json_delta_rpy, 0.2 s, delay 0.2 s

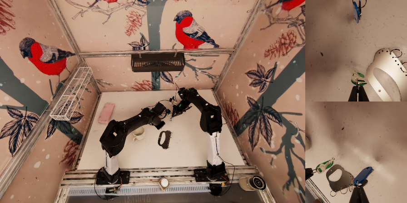R 394 -110 86, -20 50 -84, 39 -75 -54, 2. L 321 -4 87, 23 -31 -92, -81 -59 -1, 2. Camera -125 49 899, 63 0 -77, -2 -100 -2

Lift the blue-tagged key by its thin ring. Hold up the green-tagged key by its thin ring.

{"right": {"grip": 0.00}, "left": {"position": {"x": 0.3, "y": 0.1, "z": 0.6}, "grip": 0.00}}
